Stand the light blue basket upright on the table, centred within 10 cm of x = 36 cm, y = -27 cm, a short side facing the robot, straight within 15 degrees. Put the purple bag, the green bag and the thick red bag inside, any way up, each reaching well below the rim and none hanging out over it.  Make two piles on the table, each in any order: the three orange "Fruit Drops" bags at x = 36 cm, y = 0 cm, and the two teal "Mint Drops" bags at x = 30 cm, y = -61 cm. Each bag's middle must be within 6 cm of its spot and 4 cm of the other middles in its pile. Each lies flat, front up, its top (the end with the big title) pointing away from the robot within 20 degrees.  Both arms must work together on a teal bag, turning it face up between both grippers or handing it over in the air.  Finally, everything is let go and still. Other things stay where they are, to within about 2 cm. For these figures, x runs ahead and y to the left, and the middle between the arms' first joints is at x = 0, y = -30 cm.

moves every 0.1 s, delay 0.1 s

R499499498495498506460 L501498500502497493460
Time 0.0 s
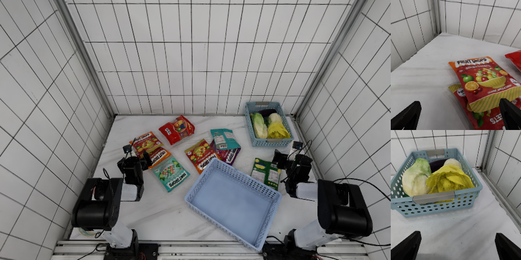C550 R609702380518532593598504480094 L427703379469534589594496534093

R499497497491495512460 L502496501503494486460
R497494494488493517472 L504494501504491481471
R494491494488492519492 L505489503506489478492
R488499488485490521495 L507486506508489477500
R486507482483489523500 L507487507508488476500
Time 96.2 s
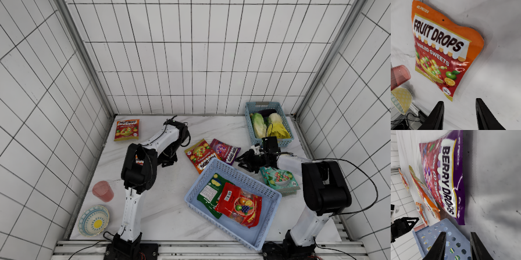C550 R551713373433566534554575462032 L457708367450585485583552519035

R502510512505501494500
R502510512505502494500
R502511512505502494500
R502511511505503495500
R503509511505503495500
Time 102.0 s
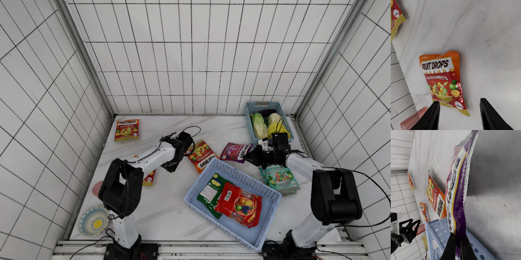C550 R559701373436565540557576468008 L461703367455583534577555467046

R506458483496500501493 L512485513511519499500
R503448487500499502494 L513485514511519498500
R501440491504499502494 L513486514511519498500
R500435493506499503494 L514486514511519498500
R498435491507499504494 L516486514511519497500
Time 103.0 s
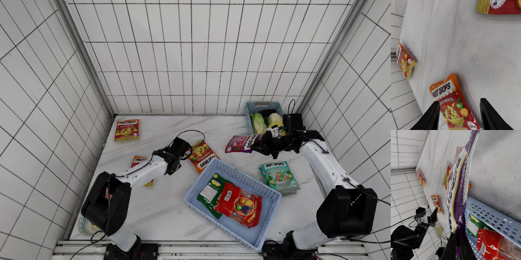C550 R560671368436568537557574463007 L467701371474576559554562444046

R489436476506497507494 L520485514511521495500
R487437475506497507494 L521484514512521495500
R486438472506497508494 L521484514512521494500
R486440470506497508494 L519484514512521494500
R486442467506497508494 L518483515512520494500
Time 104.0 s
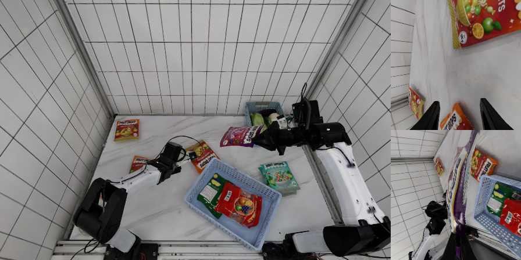C550 R550640351430560538551580468007 L476703374505571571525568431046

R481477454508498509494 L520481513514521494500
R484493461508500509494 L520483511513522494500
R485503471509501509494 L520484511513522495500
R487511477510502508494 L519485511513522495500
R488514484511502508494 L519489509512522495500
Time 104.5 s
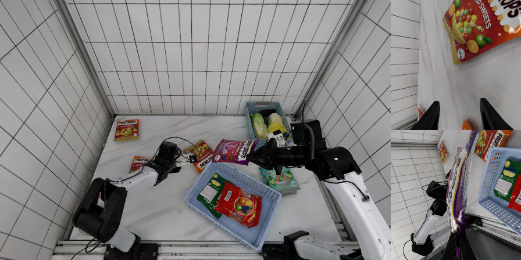C550 R542645332425557534547582468007 L480702377522565573510572432046

R490513490513502509494 L519493508511523495500
R492514494514502509494 L519495507511523496500
R493516497514502509494 L518494506511523496500
R493516499514502509494 L518494505512523495500
R493515501514501509494 L517494505512523495500
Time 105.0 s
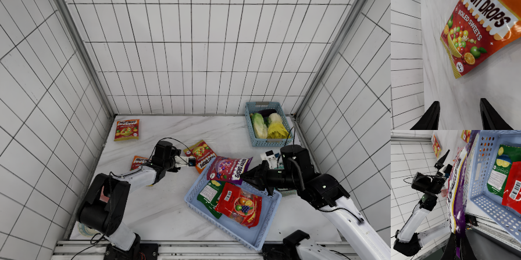C550 R539662324424554535545584469007 L483705379539561569495576435046

R493516503514501510494 L516495504511523495500
R494516504514501510494 L516495503511523496500
R494516505514501510494 L516494503512523496500
R494515506514501510494 L516494503512524495500
R494515508515500510494 L515493504513524495500
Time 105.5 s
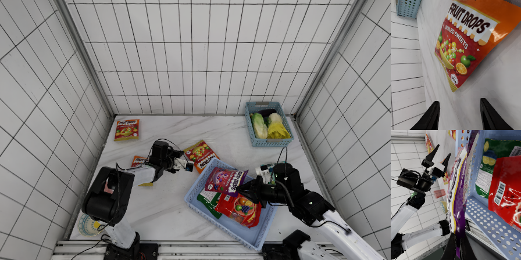C550 R538680322423552536543585469007 L485710379554559560481578441046

R495515508515500510494 L514491505513524495500
R495512509515500509494 L514490506514525495500
R495506509515500509494 L514491506515525495500
R494499510515500509494 L512492504514523495500
R494495511514500508494 L511495501512521495500
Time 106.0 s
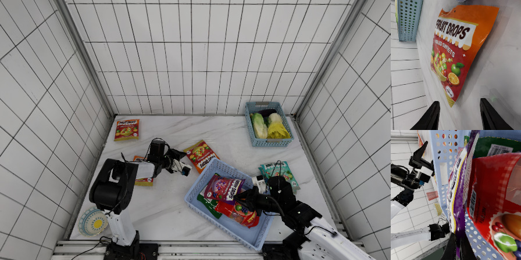C550 R538696321422550537541586470007 L487715380567555549468582452046

R494493510513500508494 L510494501511518495500
R495492510512500507494 L509493502510516495500
R496492508511499507494 L507493501509513495500
R497493506510499506494 L506492501507510495500
R498494505509499505494 L506494501506507495500
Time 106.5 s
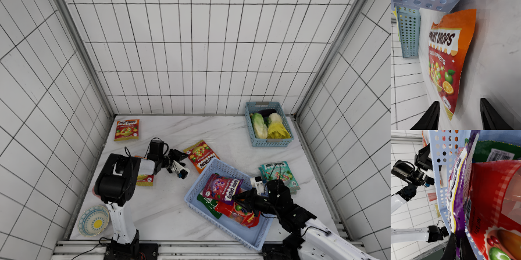C550 R537698323420546540539589475007 L489717380574552542462584461046

R498496503508499505494 L506494502505505495500
R498497503507499504494 L505495502505504495500
R499499502507499504494 L505497502504504495500
R500498502506499503494 L504497501503503496500
R500497501505500503494 L503497500503503496500
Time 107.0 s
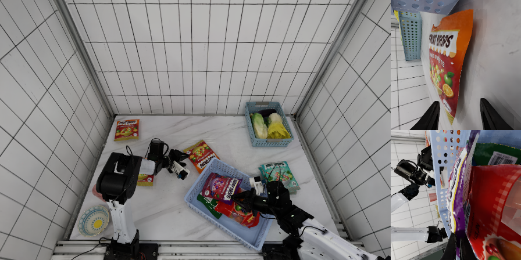C550 R537700324420543541537590478007 L490718381576550542463586465046

R500496500505499503494 L503497499502503497500
R501496500505499502494 L502497499502503497500
R501496501504500502494 L502497499501502497500
R501496500504500502494 L502497499501502497500
R500496500504499502494 L502497499501502497500
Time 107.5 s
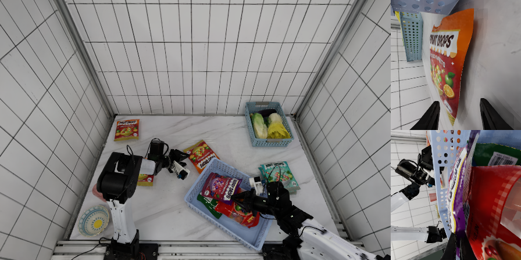C550 R537700324419543541537590479007 L490718381577549542463586466046

R500497500503499501494 L501497499501502497500
R500497500 L501497499
R500497500 L501497499
R500497500 L501497500
R499498500 L500498500
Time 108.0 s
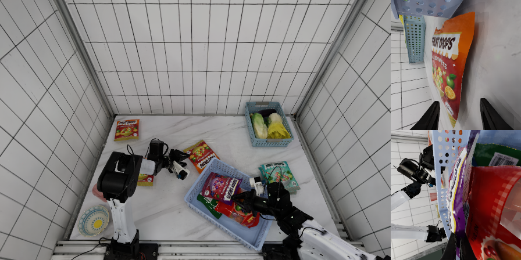C550 R537700323419541541536591480007 L491717381578547540465587467046

R499498500
R499498500
R499498500
hold
hold
R500498501500500501530 L502500502500502500500
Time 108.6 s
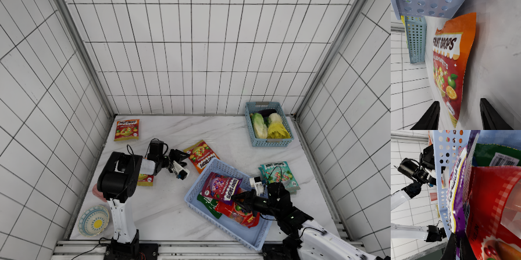C550 R537700323419541541536591481007 L490717381579547540465588467046

R501498501500500501530 L505500505500505500500
R504504498498500496522 L510500507500505500500
R509511497495501490500 L513500509500504501500
R517511493493501487500 L515501506500503501500
R524508491492502485500 L516501506
